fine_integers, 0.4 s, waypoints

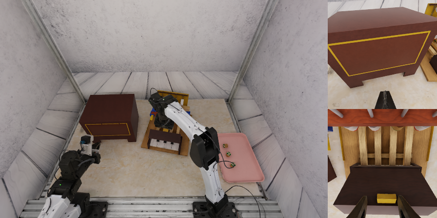R 376 -72 168, 20 -1 -98, -20 -98 -3, 45. L 261 271 173, 93 -16 -31, -18 -98 -1, 0. Camera -129 -73 881, 67 1 -74, 0 -100 -1
37576,-7160,16821,-30978,3199,-3215,4540,26064,27143,17301,24625,-2314,17806,0

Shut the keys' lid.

37165,-7457,15563,-31179,3055,-2223,4036,26049,27126,17230,24640,-2313,17783,0
